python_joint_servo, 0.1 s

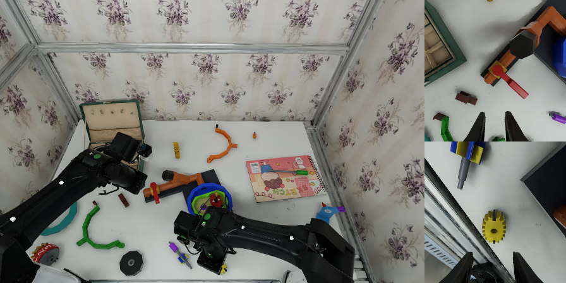R joints 64 89 61 -68 -1 0, 97 -88 75, -4 -8 -100, 91 -42 0, 46. L joints -25 86 73 -56 -1 3, 310 165 157, 34 -14 -93, -45 -89 -3, 21. Camera -113 -62 867, 65 -1 -76, 0 -100 2
right.servo_j([1.116, 1.561, 1.065, -1.178, -0.010, -0.004])
right.gripper.move(0.046)
left.servo_j([-0.429, 1.499, 1.273, -0.971, -0.013, 0.047])
left.gripper.move(0.021)

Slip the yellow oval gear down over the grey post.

right.servo_j([1.117, 1.575, 1.004, -1.103, -0.013, 0.000])
